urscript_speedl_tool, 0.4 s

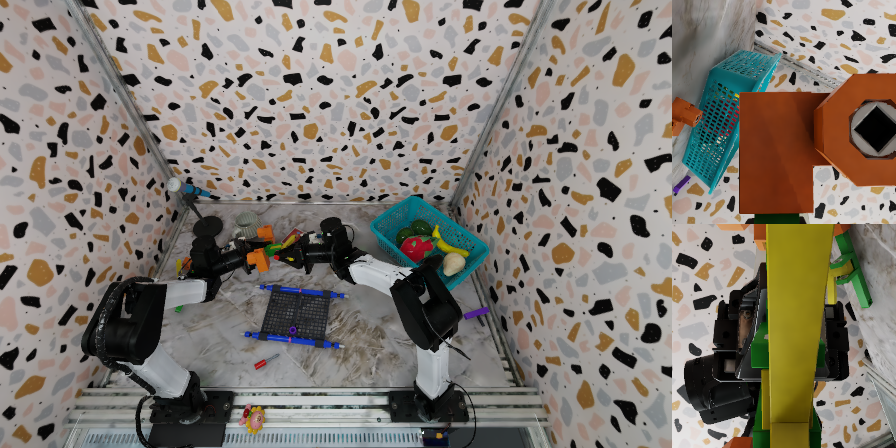R -154 683 457, -97 21 8, 17 90 -41, 14. L -203 718 514, 81 14 57, -14 -89 43, 16. Camera 889, 1 76 64, 100 -1 0

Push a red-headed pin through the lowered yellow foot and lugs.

speedl(in_tool([-0.049, -0.007, 0.005, 0.00, -0.18, -0.04]), a=5) # right
rq_move(255) # right
speedl(in_tool([0.041, 0.003, -0.004, -0.04, 0.18, -0.02]), a=5) # left
rq_move(255) # left
